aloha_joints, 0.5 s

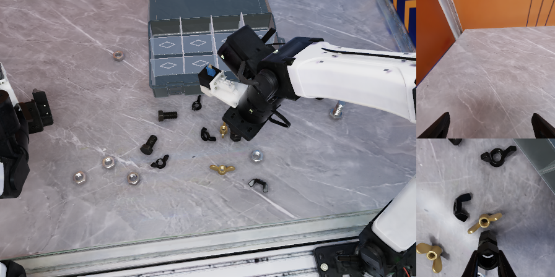R joints 33 95 60 -38 -3 -12, 281 -109 50, 20 20 -96, 71 -71 0, 23. L joints -3 91 22 46 -17 0, 385 332 78, 89 25 -37, 22 -97 -13, 95. Camera -101 6 706, 48 -7 -87, -14 -99 0
[-0.054, 1.587, 0.388, 0.805, -0.304, 0.009, 1.00, 0.581, 1.661, 1.046, -0.670, -0.057, -0.207, 0.24]

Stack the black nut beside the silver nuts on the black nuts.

[-0.054, 1.587, 0.388, 0.805, -0.304, 0.009, 1.00, 0.586, 1.672, 1.038, -0.655, -0.051, -0.206, 0.19]
